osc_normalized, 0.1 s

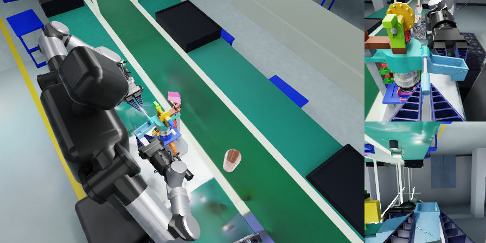R 160 26 233, -8 96 -26, -100 -8 1, 32. L 228 124 293, 6 -96 -26, -100 -7 2, 13. Camera 26 -536 1228, 29 45 -84, 83 -55 0

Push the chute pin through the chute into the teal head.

[0.000, 0.000, 0.000, 0.000, 0.000, 0.000, 0.66, 0.000, -0.008, 0.003, 0.000, 0.000, 0.000, 1.00]
